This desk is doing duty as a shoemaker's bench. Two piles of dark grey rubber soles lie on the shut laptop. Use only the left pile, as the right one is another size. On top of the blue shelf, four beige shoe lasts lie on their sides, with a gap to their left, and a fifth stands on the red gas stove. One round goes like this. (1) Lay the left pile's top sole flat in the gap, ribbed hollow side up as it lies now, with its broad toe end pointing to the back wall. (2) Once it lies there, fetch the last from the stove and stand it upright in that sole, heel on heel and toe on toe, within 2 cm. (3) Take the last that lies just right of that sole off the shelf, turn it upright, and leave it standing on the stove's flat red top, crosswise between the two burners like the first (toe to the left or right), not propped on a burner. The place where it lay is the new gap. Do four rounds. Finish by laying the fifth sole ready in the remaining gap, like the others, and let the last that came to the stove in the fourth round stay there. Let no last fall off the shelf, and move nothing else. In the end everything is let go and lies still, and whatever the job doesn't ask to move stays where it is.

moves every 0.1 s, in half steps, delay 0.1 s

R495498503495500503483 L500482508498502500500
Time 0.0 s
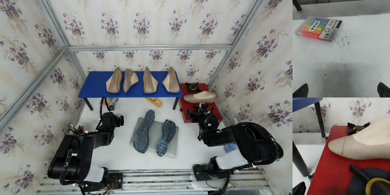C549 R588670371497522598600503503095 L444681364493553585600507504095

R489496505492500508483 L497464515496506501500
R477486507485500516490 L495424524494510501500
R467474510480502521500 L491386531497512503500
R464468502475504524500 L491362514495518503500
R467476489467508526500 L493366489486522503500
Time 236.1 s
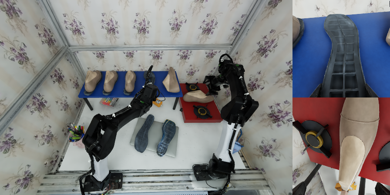C549 R609653401482594530499531405094 L505645393507542590600502491054

R500506498
R500506498
R500506498 L500500500500500500522
R500506498 L500500500500500500522
R500506498 L500500500500500500519
R500506498 L497512495
R500504498 L496516493493500506500
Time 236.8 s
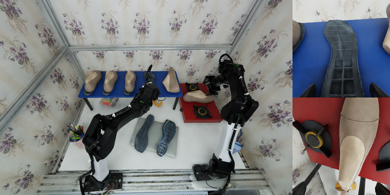C549 R609653401482594530499531405094 L505643394508539592600500491074

R500504498 L496516493493500506500
R500504498 L497498476493500506500
R500504498 L499476459495500503500
L506440429497502505500
L512402403503504503500
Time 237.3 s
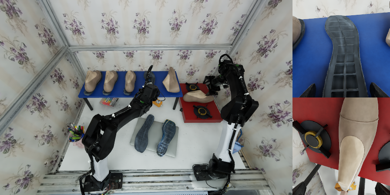C549 R609653401482594530499530405094 L504643391507542590600503491074

L540392378511520512521
L558406368516534525521
R507522496492500500500 L569440365524546540511
R515542494484502502500 L576464367528554551500
R519574494476502503500 L570474375534554552500
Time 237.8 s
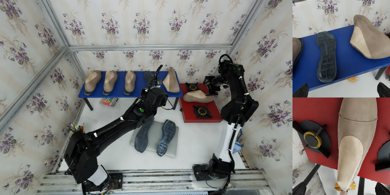C549 R609654400482594528499529404094 L515625368522534591595514472094

R523598495470502505500 L563462383541552546500
R512602497474502504500 L551452394545548535500
R499592504482500502500 L543450402546544528500
R492572508492498500500 L534454418540536522500
R491566514 L530458427535532519500
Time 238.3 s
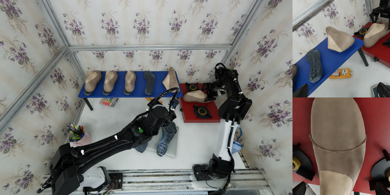C549 R611671399478597513496513401094 L527621345544523587571550451094

R490558519 L523466441530524514500
R490544519 L517472451525520509500
R490524521 L513478466517514504500
R491516516 L510480479510510500500
R494510512 L507482484505508497500
